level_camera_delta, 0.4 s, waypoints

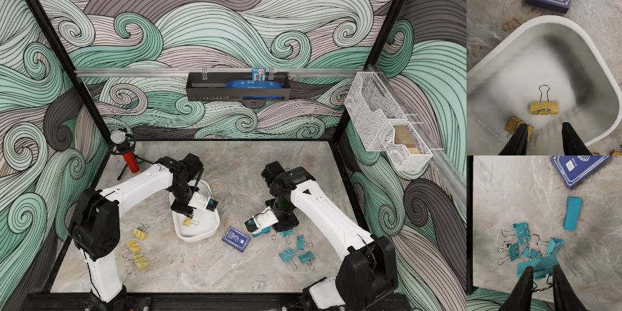R 136 735 342, -6 100 -3, -35 1 94, 18. L -154 794 428, 14 99 -5, -31 0 -95, 37. Camera 893, 0 75 66, 100 0 0

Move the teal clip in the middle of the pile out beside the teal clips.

R497565500519499505482 L496532502500499500501
